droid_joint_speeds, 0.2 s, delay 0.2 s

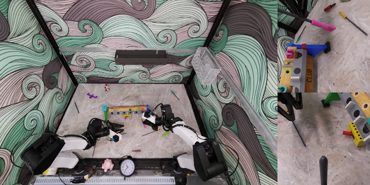R joints 17 73 36 -14 -48 -46, 243 -100 139, 19 83 -52, 98 -19 6, 4. L joints -32 78 12 45 34 70, 216 52 113, 34 -89 -30, -59 4 -81, 31. Camera -134 -53 896, 65 -1 -76, 0 -100 1

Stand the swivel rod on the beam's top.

[0.13, 0.28, -0.09, 0.54, -0.16, -0.46, 1.00, 0.00, 0.00, 0.00, 0.00, 0.00, 0.00, 0.67]
